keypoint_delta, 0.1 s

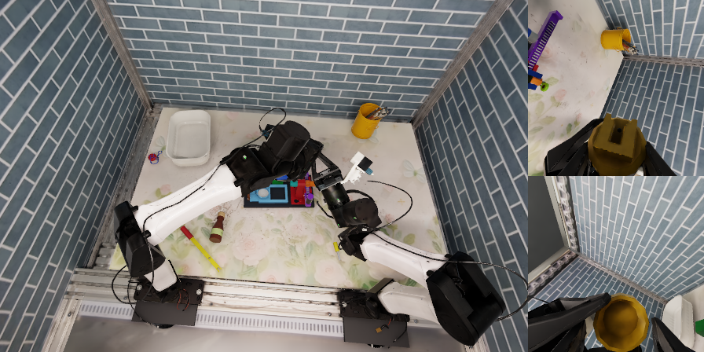R 149 589 411, -42 -34 84, 21 86 46, 58. L 143 579 413, 65 51 56, 38 -86 33, 45. Camera 911, 2 86 51, 100 -2 0

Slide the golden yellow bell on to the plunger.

R500500500504512507500490494 L499497500496507497505490503
